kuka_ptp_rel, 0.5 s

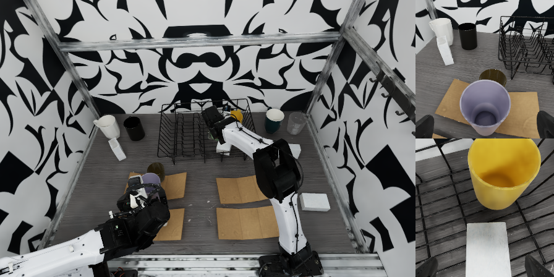R joints 25 124 101 -37 27 37, 514 -148 120, 60 -21 -77, -33 -94 0, 83. L joints -64 60 34 -21 -63 -44, 239 158 193, 93 12 -34, 13 -99 -1, 95. Camera -101 -44 868, 62 -3 -78, -9 -100 -3

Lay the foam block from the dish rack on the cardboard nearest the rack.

R: PTP_REL {A1 -1.49, A2 5.20, A3 -4.64, A4 11.02, A5 -0.79, A6 -1.65}
R: GRIP(82.7)
